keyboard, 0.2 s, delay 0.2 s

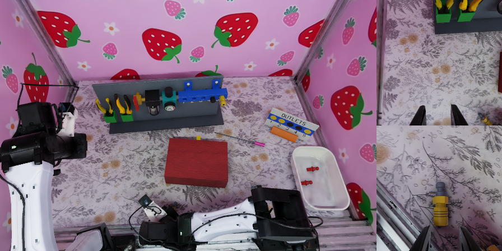R -106 837 173, -45 76 46, 70 -2 72, 35. L -319 611 325, -3 87 49, 100 1 4, 27. Camera 874, 1 84 55, 100 -1 0

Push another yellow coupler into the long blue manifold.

R> a2 f4 w2
